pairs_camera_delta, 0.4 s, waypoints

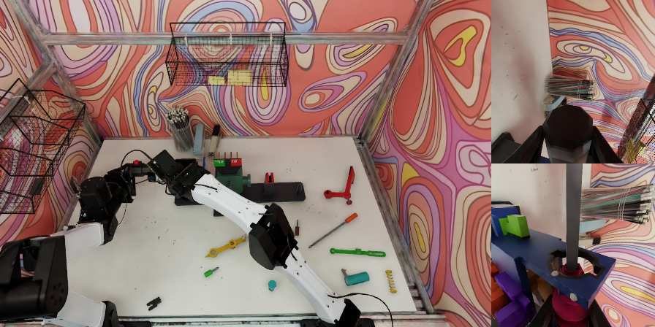R -179 19 920, -2 -23 97, -2 -97 -23, 31. L -378 30 911, 6 -59 80, -1 -81 -59, 45. Camera 880, 0 -64 -77

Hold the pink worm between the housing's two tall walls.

R: position x=+4 y=+0 z=+1 rotation rx=+0.0 ry=+0.9 rz=-0.2 grip=-12 | L: position x=-21 y=+0 z=+1 rotation rx=-0.1 ry=-3.8 rz=-2.7 grip=-14
